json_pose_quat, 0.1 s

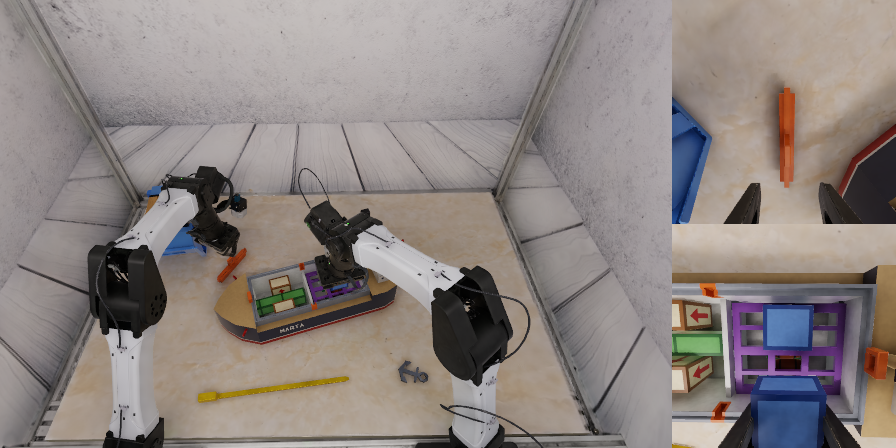R 353 -57 125, 29 9 -95, 28 -96 -1, 42. L 466 227 94, 15 -8 -99, -50 -87 0, 39. Camera -136 -49 865, 66 -1 -75, -2 -100 -1
{"right": {"position": [0.353, -0.057, 0.125], "rotation": [0.027, -0.979, -0.137, -0.150], "gripper": 0.042}, "left": {"position": [0.466, 0.227, 0.094], "rotation": [0.021, 0.963, -0.257, 0.083], "gripper": 0.039}}

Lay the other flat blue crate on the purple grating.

{"right": {"position": [0.355, -0.056, 0.117], "rotation": [0.027, -0.980, -0.138, -0.141], "gripper": 0.031}, "left": {"position": [0.466, 0.227, 0.095], "rotation": [0.022, 0.963, -0.257, 0.082], "gripper": 0.038}}
